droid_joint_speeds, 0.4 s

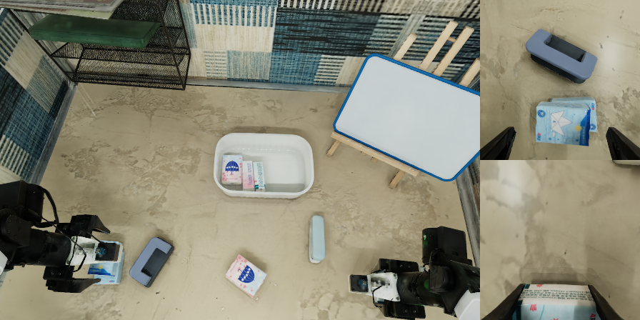R joints -10 78 40 -52 -15 -100, 199 -298 28, 3 25 -97, 100 -1 3, 63. L joints 17 77 54 -68 22 107, 214 303 98, 7 -37 -93, -100 -2 -7, 91. Camera 145 -3 762, 42 4 -91, 8 -100 -1

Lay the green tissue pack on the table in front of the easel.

[0.00, 0.00, -0.01, 0.01, 0.00, 0.00, 0.77, 0.00, 0.00, 0.00, 0.00, 0.00, 0.00, 0.02]
